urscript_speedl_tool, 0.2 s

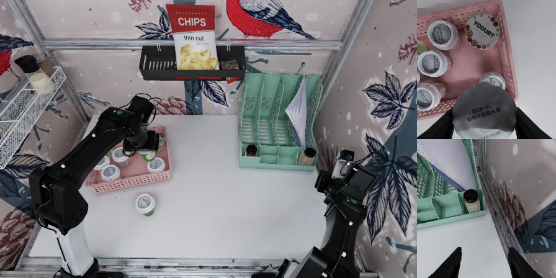R 416 691 408, 25 59 77, 95 0 -31, 54. L -230 682 524, -2 94 34, 100 2 1, 67. Camera 877, 0 77 64, 100 0 0

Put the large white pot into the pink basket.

speedl(in_tool([0.000, 0.000, 0.000, 0.00, 0.00, 0.00]), a=5) # right
rq_move(93) # right
speedl(in_tool([0.159, -0.097, 0.116, 0.09, 0.18, -0.40]), a=5) # left
rq_move(67) # left
